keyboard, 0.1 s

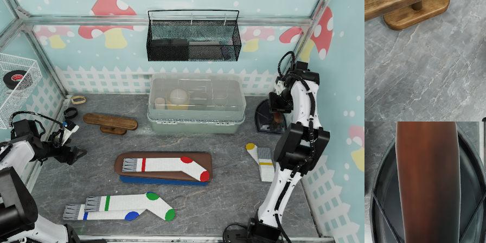R 400 688 590, 2 96 29, 100 0 -10, 27. L -410 756 445, 37 76 54, 83 -1 -56, 90. Camera 871, 1 79 61, 100 -2 0

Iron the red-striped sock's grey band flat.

R> x27 L> x1
